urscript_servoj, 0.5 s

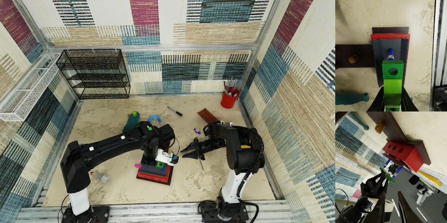R joints 2 103 56 -69 -71 21, 230 -141 124, -17 94 -29, -73 -32 -60, 22. L joints -58 109 95 -79 0 46, 188 8 136, -3 3 -100, -97 24 3, 23. Camera -122 -65 881, 63 0 -77, -3 -100 -2
servoj([0.0282, 1.8058, 0.9716, -1.2051, -1.2368, 0.3744]) # right
rq_move(195) # right
servoj([-1.0092, 1.8981, 1.6664, -1.3707, -0.0050, 0.8013]) # left
rq_move(192) # left

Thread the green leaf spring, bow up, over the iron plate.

rq_move(196) # right
servoj([-1.0145, 1.9243, 1.6363, -1.3318, -0.0282, 0.7861]) # left
rq_move(255) # left
